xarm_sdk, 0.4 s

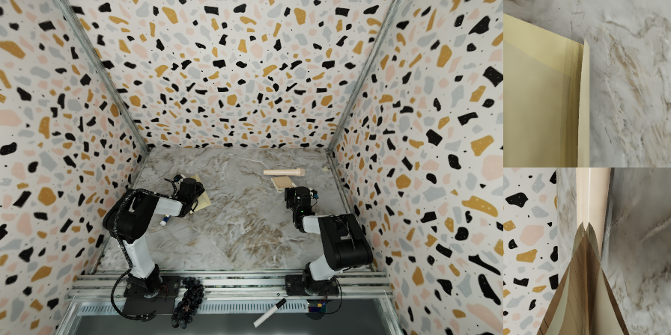R 394 -250 94, 90 15 -40, -40 -6 -92, 2. L 446 204 36, 83 -1 -55, 39 -70 60, 8. Camera -126 -61 883, 64 -2 -77, -1 -100 1
right.set_servo_cartesian([393.8, -250.3, 94.2, -113.7, 0.2, -80.8])
right.set_gripper_position(14)
left.set_servo_cartesian([446.4, 203.6, 36.4, 133.0, -35.5, 60.9])
left.set_gripper_position(74)

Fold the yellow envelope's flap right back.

right.set_servo_cartesian([393.8, -250.3, 94.2, -113.7, 0.2, -80.7])
right.set_gripper_position(0)
left.set_servo_cartesian([445.5, 199.1, 38.8, 132.8, -35.7, 60.2])
left.set_gripper_position(0)
